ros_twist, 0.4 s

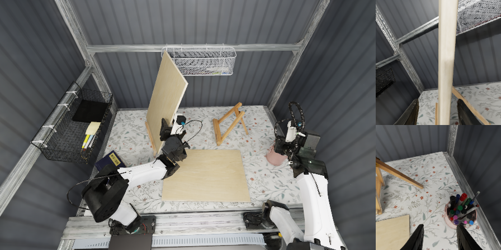R 275 -385 254, 79 -23 -58, -28 -96 0, 41. L 370 134 304, 95 28 10, 30 -87 -40, 45. Camera -130 55 876, 64 -1 -77, -3 -100 -1

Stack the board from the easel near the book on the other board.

right_twist: {linear: {x: -0.001, y: 0.000, z: -0.001}, angular: {x: 0.00, y: 0.01, z: 0.00}}
right_gripper: {position: 0.040}
left_twist: {linear: {x: 0.030, y: 0.012, z: 0.000}, angular: {x: 0.00, y: 0.00, z: 0.00}}
left_gripper: {position: 0.045}
